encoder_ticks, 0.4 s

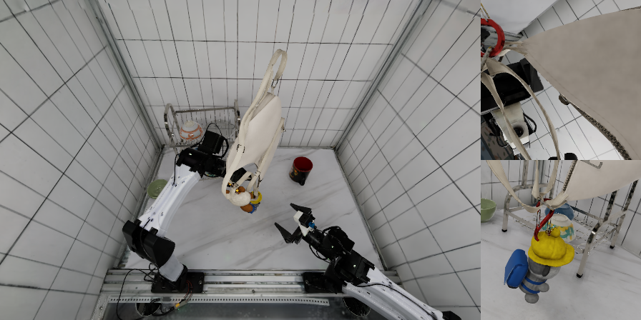R joints 48 23 18 0 2 -10, 188 -112 233, 70 70 -10, 71 -68 18, 92. L joints -25 95 105 -65 58 -97, 277 22 345, -8 -90 -44, 81 -31 49, 3. Camera -89 67 900, 63 -1 -77, 0 -100 1
2597,2309,2247,2047,2075,1937,92,1766,3133,3242,1309,2704,950,3

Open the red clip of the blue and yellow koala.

2676,2356,2252,2125,2168,1924,92,1771,3118,3246,1323,2742,953,0
